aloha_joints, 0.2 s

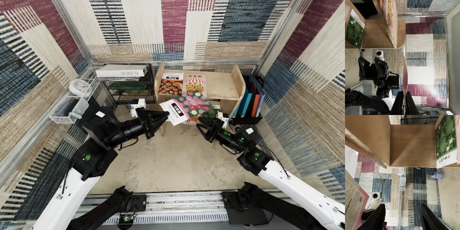R joints 35 53 42 13 -15 90, 270 -72 352, 65 76 1, 1 1 -100, 50. L joints -29 56 76 -21 33 -88, 219 79 477, 46 -89 -2, 0 -3 100, 2. Camera -41 58 799, 63 -1 -78, -3 -100 -1
[-0.515, 0.970, 1.319, -0.362, 0.575, -1.532, 0.02, 0.612, 0.929, 0.741, 0.222, -0.264, 1.563, 0.55]

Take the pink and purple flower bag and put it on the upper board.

[-0.421, 0.988, 1.312, -0.359, 0.806, -1.515, 0.00, 0.412, 0.870, 0.854, 0.047, -0.761, 1.579, 0.54]
